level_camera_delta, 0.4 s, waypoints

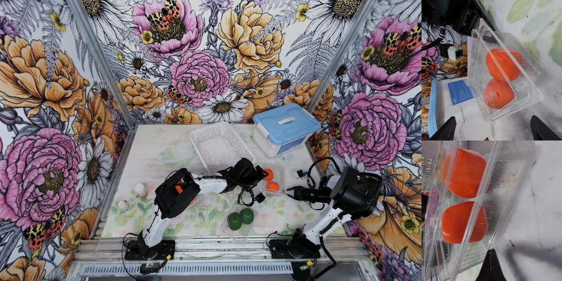R 385 864 384, -77 54 36, 63 75 21, 0. L 250 793 420, 81 52 26, -49 86 -16, 84. Camera 886, 1 77 64, 100 -1 0

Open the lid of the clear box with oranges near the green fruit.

R502493505503501499501 L506495499500499500499
